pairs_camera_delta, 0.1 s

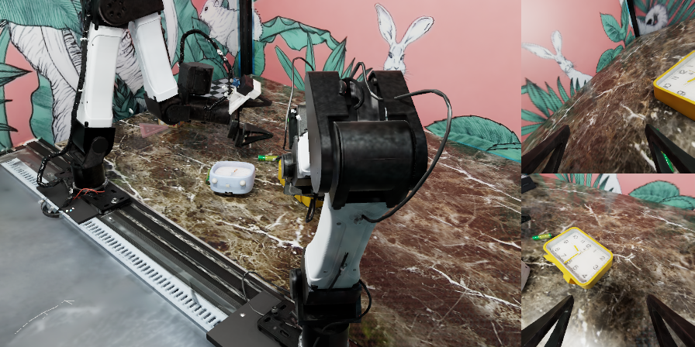R 130 23 931, 34 14 93, 92 16 -36, 94. L 13 -129 1175, 97 12 22, 2 84 -55, 94. Camera 579, 0 -86 -51

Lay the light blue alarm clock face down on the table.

R: position x=-23 y=-16 z=+5 rotation rx=+1.8 ry=-0.5 rz=-0.7 | L: position x=+22 y=-3 z=-21 rotation rx=+6.0 ry=+9.6 rz=+1.9
